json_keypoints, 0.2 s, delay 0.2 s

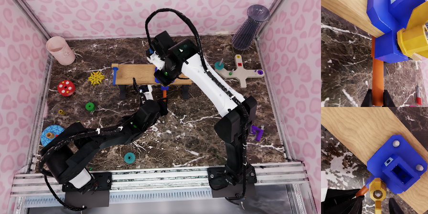R 386 -36 175, 19 18 -97, 67 -74 0, 36. L 326 -33 87, 71 -51 -49, -3 -71 70, 13. Camera 5 -2 879, 34 -1 -94, -4 -100 0
{"right": {"points": [363.5, -56.7, 291.3, 367.7, -14.9, 175.5, 404.9, -56.4, 175.3]}, "left": {"points": [241.2, 28.0, 145.1, 325.6, -45.3, 98.3, 326.6, -21.5, 74.9]}}

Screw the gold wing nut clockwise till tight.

{"right": {"points": [362.7, -58.1, 276.4, 367.4, -17.8, 160.2, 404.0, -58.7, 160.4]}, "left": {"points": [241.3, 28.0, 144.9, 325.8, -40.6, 93.4, 326.4, -26.4, 79.4]}}
